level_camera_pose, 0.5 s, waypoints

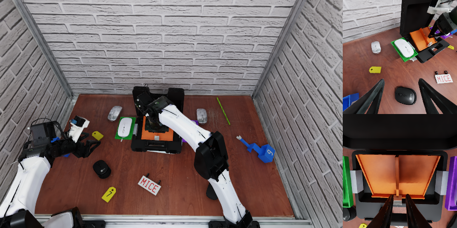R -50 739 514, 0 94 33, 100 2 -5, 26. L -322 692 425, 51 58 64, 82 -8 -57, 73. Camera 881, 1 77 63, 100 -2 0
R487685378500594533600502495026 L419673356551558564582492443073

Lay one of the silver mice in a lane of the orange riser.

R496672377492588547600505508026 L417676374537564567589497454073
